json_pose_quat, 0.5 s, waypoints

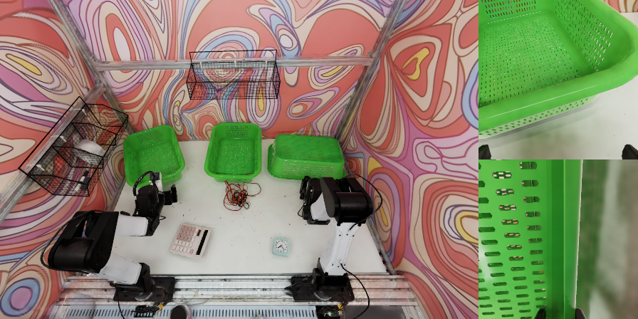R 434 -340 38, 92 -14 -37, -36 6 -93, 19. L 376 313 83, 90 12 -42, 10 -99 -8, 91. Camera -122 -52 853, 65 3 -76, 0 -100 -3
{"right": {"position": [0.434, -0.340, 0.038], "rotation": [0.366, -0.538, 0.629, -0.426], "gripper": 0.019}, "left": {"position": [0.376, 0.313, 0.083], "rotation": [0.060, -0.843, -0.022, -0.534], "gripper": 0.091}}

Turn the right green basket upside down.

{"right": {"position": [0.411, -0.336, 0.032], "rotation": [0.324, -0.567, 0.657, -0.376], "gripper": 0.020}}
